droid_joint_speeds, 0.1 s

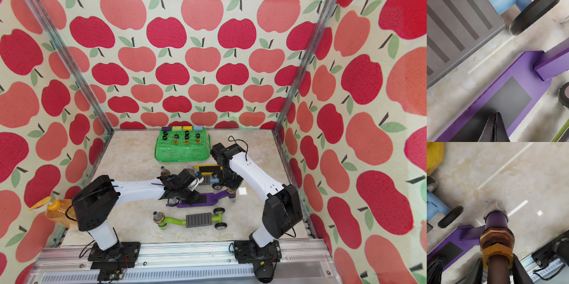R joints 30 89 77 -82 6 66, 226 -192 144, 0 -13 -99, -60 -79 11, 29. L joints -52 101 56 -17 9 -19, 223 -29 33, 16 -47 -87, -60 -74 29, 0. Camera -142 -90 879, 66 -3 -75, -2 -100 2

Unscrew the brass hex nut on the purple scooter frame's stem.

[0.10, 0.00, 0.00, 0.01, 0.06, -0.05, 0.80, 0.00, 0.00, 0.00, 0.00, 0.00, 0.00, 1.00]
